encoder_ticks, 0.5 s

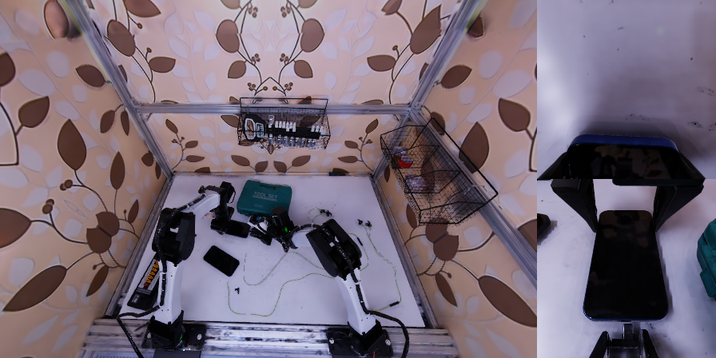R joints 34 131 69 23 -35 -25, 385 70 17, 21 84 -51, 97 -24 1, 18. L joints -14 130 99 -59 -3 -93, 420 209 15, 1 6 -100, 98 -20 0, 71. Camera -58 -25 896, 65 3 -76, 3 -100 -2
2432,3540,2838,2313,1650,1759,18,1889,3530,3170,1374,2011,991,71

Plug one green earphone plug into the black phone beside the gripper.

2435,3541,2838,2313,1652,1759,0,1877,3532,3172,1373,2005,974,30
